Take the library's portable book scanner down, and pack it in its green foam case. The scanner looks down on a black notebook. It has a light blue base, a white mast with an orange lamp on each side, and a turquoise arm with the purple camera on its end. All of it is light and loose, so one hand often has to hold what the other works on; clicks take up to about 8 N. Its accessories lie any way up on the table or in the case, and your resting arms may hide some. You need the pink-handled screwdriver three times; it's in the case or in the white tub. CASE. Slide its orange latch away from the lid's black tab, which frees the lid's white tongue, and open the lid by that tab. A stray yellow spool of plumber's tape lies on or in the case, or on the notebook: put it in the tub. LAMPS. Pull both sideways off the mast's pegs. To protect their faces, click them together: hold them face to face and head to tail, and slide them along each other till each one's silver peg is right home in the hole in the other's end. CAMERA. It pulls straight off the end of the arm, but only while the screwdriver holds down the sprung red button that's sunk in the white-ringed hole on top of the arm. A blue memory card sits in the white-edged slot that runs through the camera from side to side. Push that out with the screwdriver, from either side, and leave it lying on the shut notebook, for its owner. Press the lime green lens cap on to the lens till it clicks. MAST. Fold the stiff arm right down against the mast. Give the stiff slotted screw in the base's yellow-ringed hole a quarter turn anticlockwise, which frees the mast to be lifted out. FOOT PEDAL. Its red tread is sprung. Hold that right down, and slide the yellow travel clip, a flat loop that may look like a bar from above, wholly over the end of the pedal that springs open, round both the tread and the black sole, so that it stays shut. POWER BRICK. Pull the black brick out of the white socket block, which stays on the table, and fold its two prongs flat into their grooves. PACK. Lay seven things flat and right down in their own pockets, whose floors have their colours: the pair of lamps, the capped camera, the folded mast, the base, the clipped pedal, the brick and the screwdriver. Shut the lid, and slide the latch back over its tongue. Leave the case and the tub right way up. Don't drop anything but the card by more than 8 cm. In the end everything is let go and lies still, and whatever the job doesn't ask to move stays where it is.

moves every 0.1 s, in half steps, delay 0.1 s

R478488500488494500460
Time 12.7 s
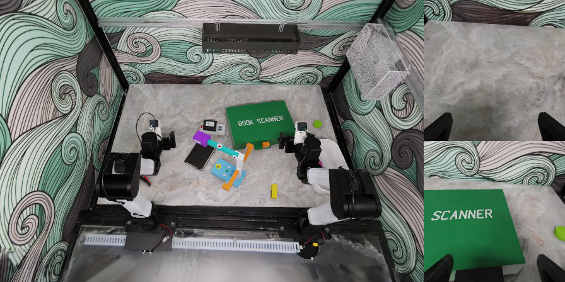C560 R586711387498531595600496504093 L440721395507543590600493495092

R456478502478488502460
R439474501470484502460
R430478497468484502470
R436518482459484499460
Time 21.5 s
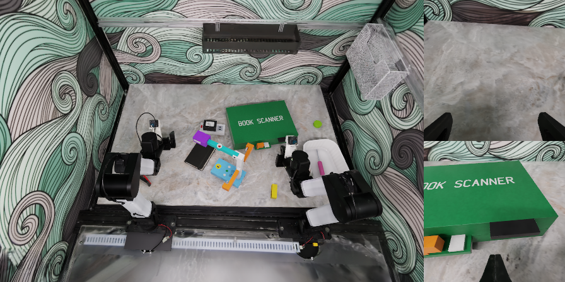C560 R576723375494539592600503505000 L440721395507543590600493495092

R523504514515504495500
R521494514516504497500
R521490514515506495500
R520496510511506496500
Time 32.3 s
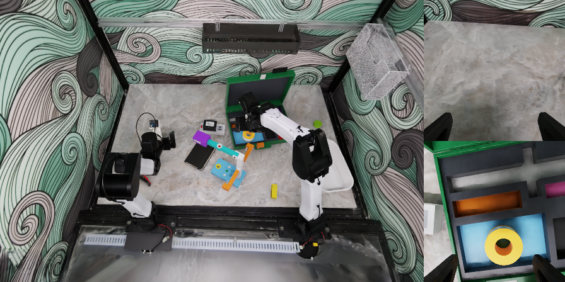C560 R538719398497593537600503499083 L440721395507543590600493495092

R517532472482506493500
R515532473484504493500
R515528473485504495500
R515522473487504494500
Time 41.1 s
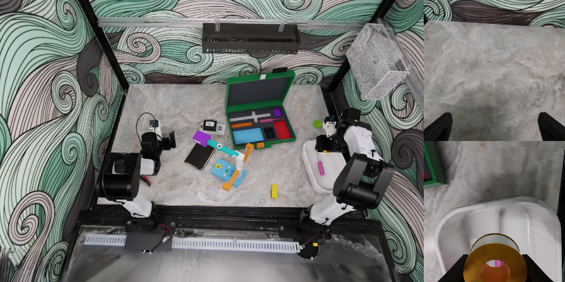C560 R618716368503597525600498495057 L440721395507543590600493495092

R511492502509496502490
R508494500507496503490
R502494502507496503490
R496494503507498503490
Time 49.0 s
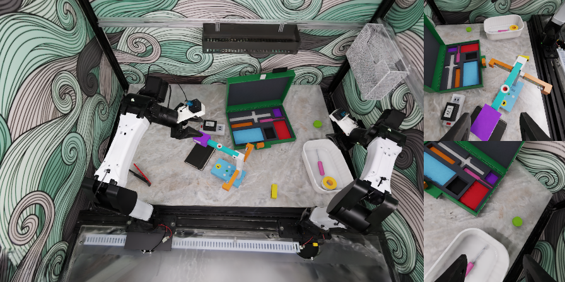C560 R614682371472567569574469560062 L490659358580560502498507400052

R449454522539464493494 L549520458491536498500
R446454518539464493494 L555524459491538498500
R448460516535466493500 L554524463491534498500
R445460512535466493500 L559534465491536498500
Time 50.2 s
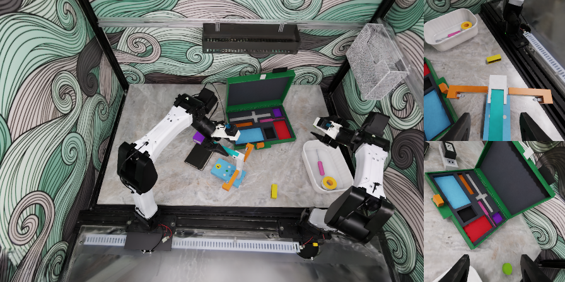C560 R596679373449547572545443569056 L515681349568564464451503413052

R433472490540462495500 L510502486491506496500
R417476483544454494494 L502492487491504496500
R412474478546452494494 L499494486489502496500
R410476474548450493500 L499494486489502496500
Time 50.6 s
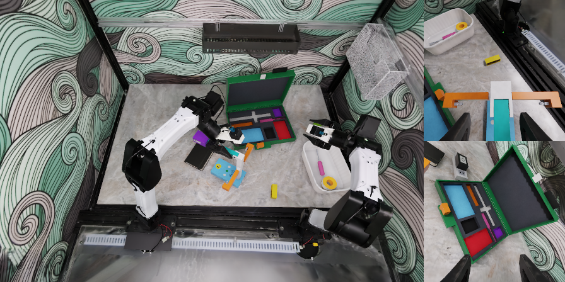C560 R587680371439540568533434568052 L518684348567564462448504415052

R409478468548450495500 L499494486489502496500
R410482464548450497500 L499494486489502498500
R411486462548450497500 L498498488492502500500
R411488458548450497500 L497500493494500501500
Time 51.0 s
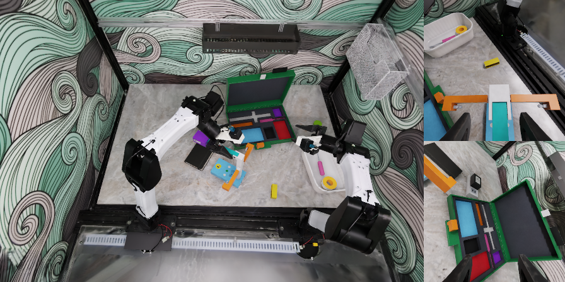C560 R575682366425532559516423562051 L518683347568562460447503415052

R412490455549450499500 L497502496
R439484467539464501500
R442486464539466503500
R437490459539464503500
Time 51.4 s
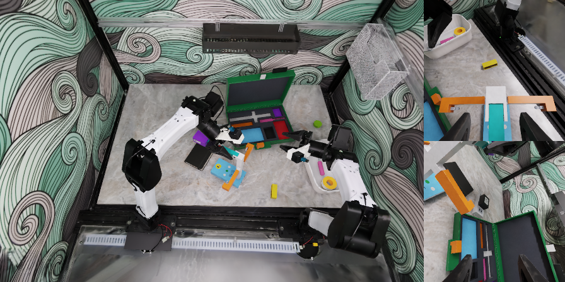C560 R563685361415525547504415552051 L518682346568561459447502415052

R442490462533466504500
R439492458533464504500
R439496456538462505500
R445498457531466504500
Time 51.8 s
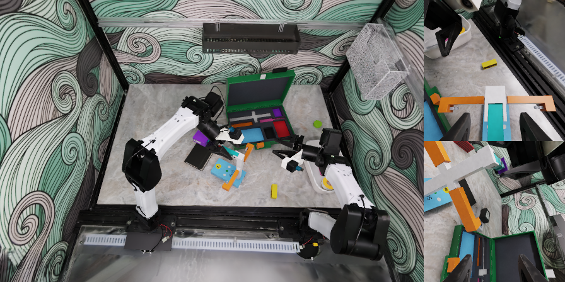C560 R555687355409520536497409542051 L518683346567561459447502415052

R443500454534466506500
R441498454536464508500
R445498455532466506500
R445500455532466508500
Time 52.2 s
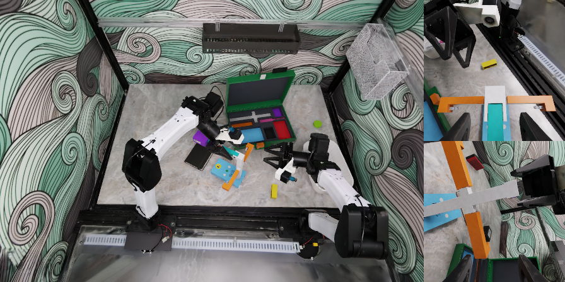C560 R546692348404516523491406532051 L518683346567561459447501415052

R445506455532464510500
R449512457528466509500
R447514455527466511500
R450508459529468513500
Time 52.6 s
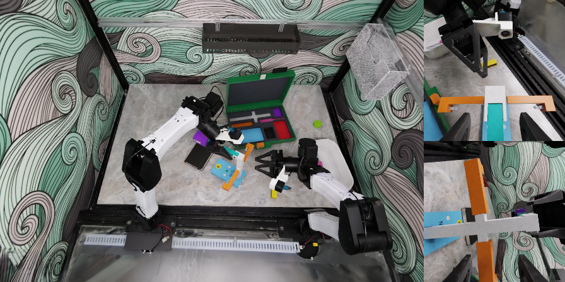C560 R538697342401513509489403521051 L518683346567561459447501415052

R449512455527468513500
R466496472525478512500
R471488477525480512500
R476488478523482512500
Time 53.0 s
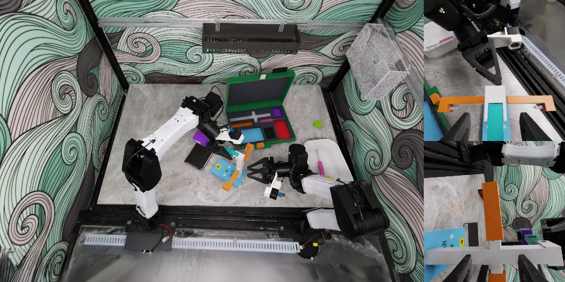C560 R531702336401510498490401512051 L518683346567561459447501415052

R473498473516480511500
R477498474514482510500
R480490479516484509500
R485488483516486507500
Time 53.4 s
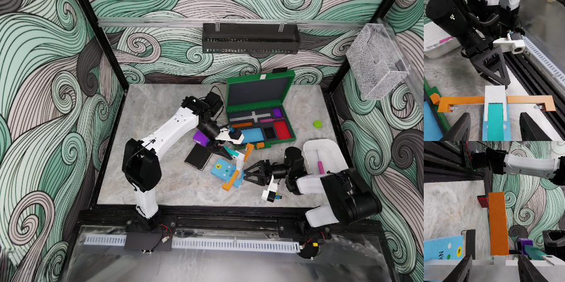C560 R528705333401507492492401506051 L518683346567561459447501415052

R486492480511486506500
R486496480509486506500
R484500481509486506500
R488498482507488505500
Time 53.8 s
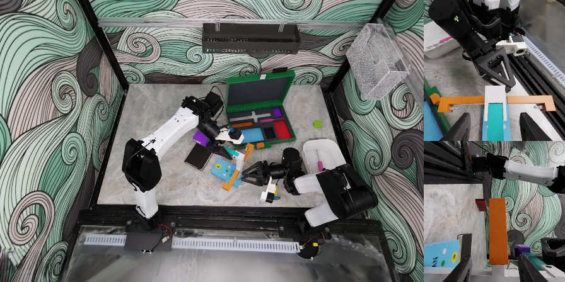C560 R526705332401506488493400502051 L518683346567561459447501415052

R493492485507492505500
R496488489507494505500
R496488489505494505500
R496490491503494504500
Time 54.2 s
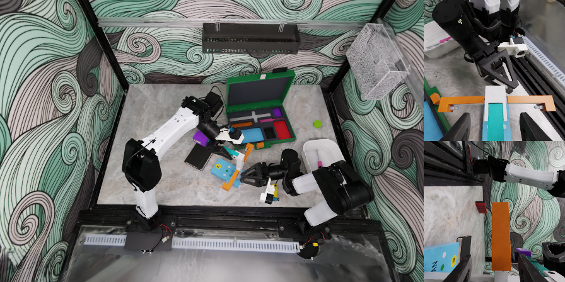C560 R525705331401506486494400500051 L518683346567561459447501415052

R496492491500494502500
R497494493
R499496494
R500496498
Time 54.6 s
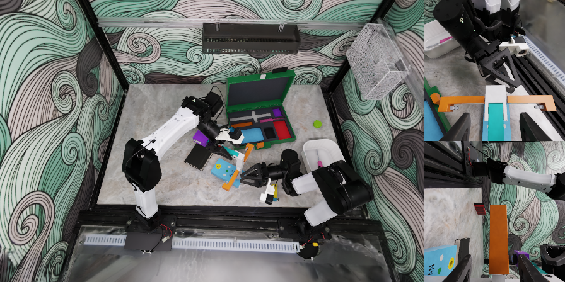C560 R524705330401505485495400499051 L518683346567562459447502415052

hold
hold
hold
hold
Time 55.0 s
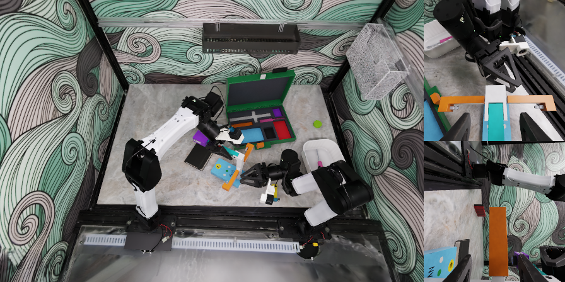C560 R524705330401505483495400500051 L518683346567562459447502415052

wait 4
R488496500 L507504495
R477498498 L511508492
R471498497 L514510489498500500500
R480500504 L511504494
R483504509500506500500 L513500492
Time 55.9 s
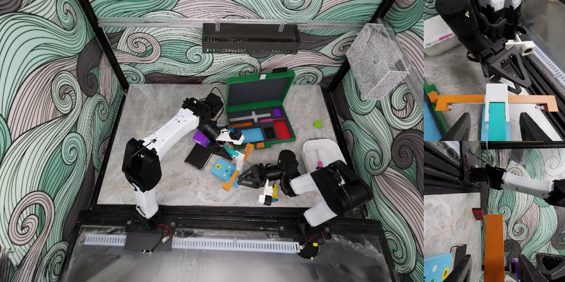C560 R521704328402504480496400498051 L518685347567562459448500414052

R484506511500508500500 L513502492
R479506510500506500500 L514504487500502500500
R479504508500506500500 L514504487
R479502510500508500500 L514502489
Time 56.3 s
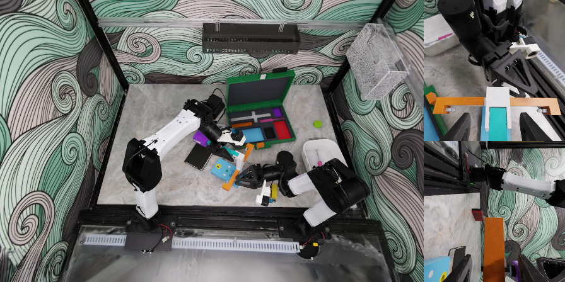C560 R519704327402504480496400498051 L520686346567562459449499414052

R484504511498508500500 L511500492502500502500
R490506512498508500500 L509498492
R494506513498508500500 L505496493
R496504511500506500500 L505496493
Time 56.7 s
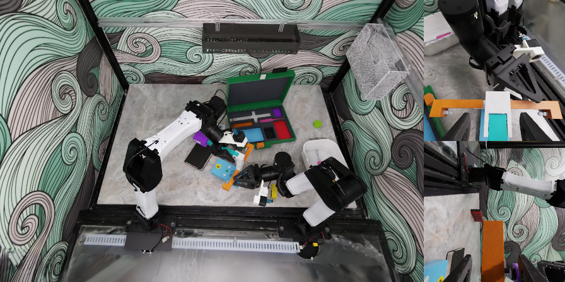C560 R517704327402504481496400498051 L521687345567562459449498414052

R498504509 L503494493
R498504509 L503492493
R497504507 L503492493
R499504504 L501492496
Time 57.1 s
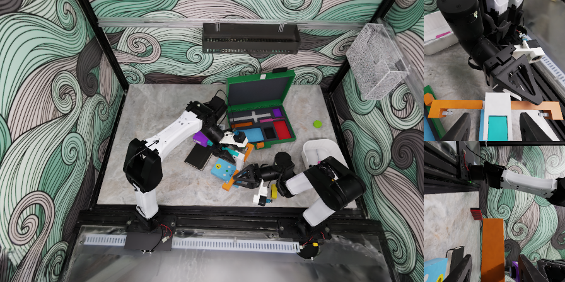C560 R517704328402504482497400498051 L521687345566563459449498414052

L500492498
L500492498
L500492500
L500492500
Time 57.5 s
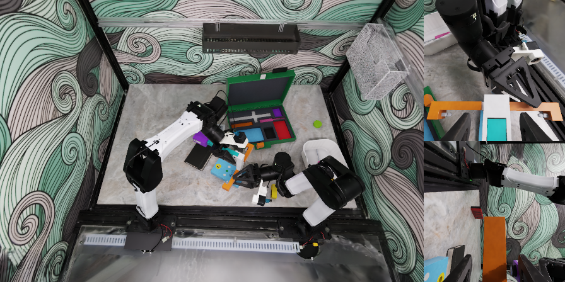C560 R517704328402504483496400498051 L521687344566563459449498414052

L500494500
L500494500
L500494500
L500496500
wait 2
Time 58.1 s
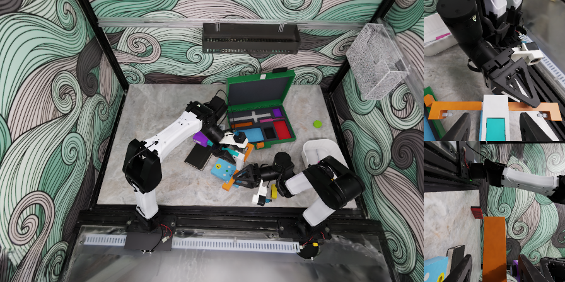C560 R517704328402504483496400498051 L521686344566563459449499414052

hold
R500500500500500500461 L500500500500500498460
R500500500500500500461 L500500500500500498460
R500500500500500500480 L500500500500500498478
R500500500500500500489 L500500500500500498488
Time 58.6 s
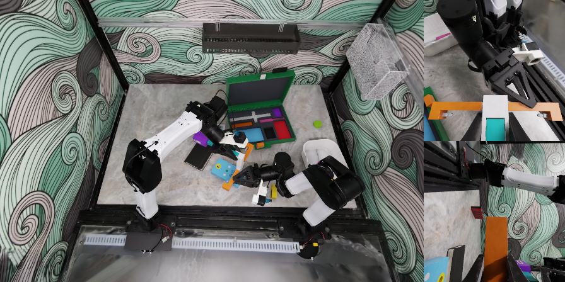C560 R517704328402504483496400498024 L521686344566563459449499414024

R500500500500500500489 L500500500500500500488
R500500500500500500489 L500500500500500498488
hold
hold
hold
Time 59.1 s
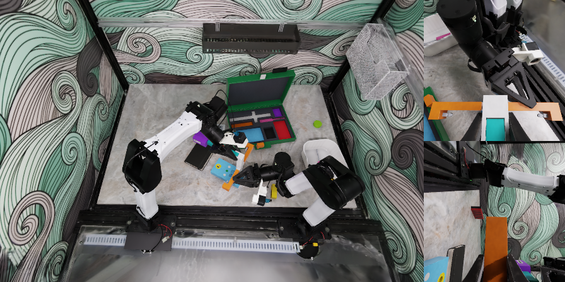C560 R517704328402504483496400498024 L521686344567563459449499414024

hold
R500498498496500501490
R497496496493500503490
R494496489493500503490
R490496481494498503490
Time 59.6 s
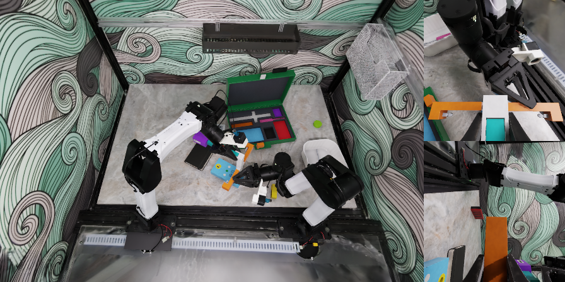C560 R517704328401503483497400500024 L521686344567563459449499414024

R487496472494496503490
R484496466494494503490
R483496464496492503490 L504498501
R485498464496492503490 L505498503
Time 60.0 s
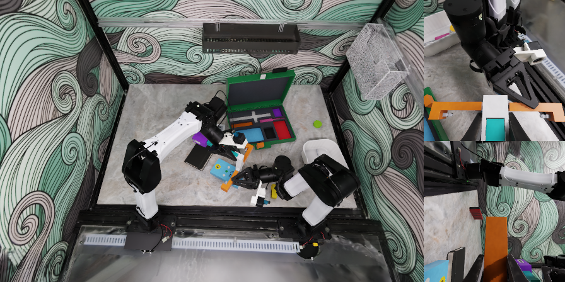C560 R515704326401501483498400503024 L521686344566563459448499415024

R491498475 L505498503
R495500483496500501490 L504498501
R493498483 L504498501
R493498485498500502490
